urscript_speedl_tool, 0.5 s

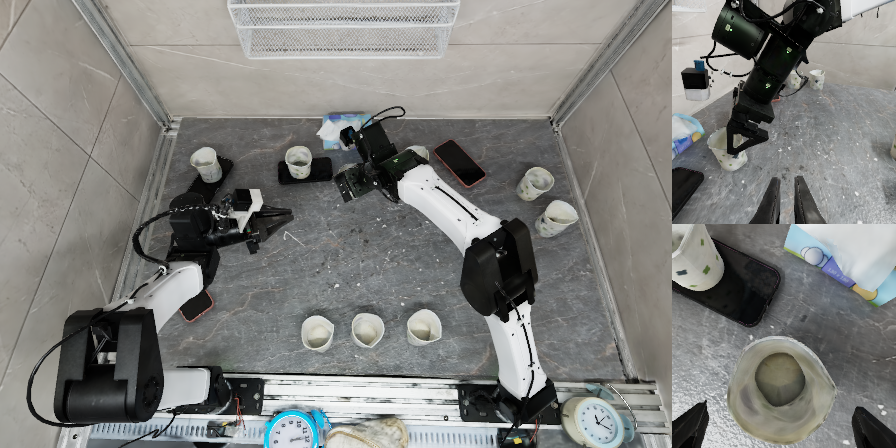R 38 758 475, -28 84 47, 86 0 51, 91. L -115 652 318, 95 9 31, 31 -2 -95, 11. Camera 842, -2 91 42, 100 2 0

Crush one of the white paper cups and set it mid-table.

speedl(in_tool([0.005, -0.001, 0.023, 0.00, 0.00, 0.00]), a=5) # right
rq_move(0) # right
speedl(in_tool([0.000, 0.000, 0.000, 0.00, 0.00, 0.00]), a=5) # left
rq_move(226) # left
